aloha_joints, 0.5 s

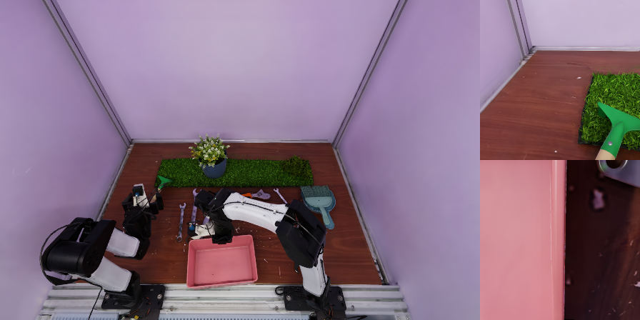R joints 57 110 84 -62 -9 -38, 175 15 73, -12 9 -99, 99 10 -11, 3. L joints -6 90 8 74 -22 4, 344 335 115, 95 28 -14, 27 -96 -12, 93. Camera -132 -65 886, 65 1 -76, 1 -100 -1
[-0.097, 1.569, 0.137, 1.290, -0.377, 0.075, 1.00, 0.993, 1.922, 1.460, -1.074, -0.159, -0.658, 0.03]

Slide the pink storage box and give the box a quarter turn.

[-0.097, 1.569, 0.137, 1.290, -0.377, 0.075, 1.00, 0.838, 1.773, 1.275, -1.043, -0.147, -0.694, 0.00]
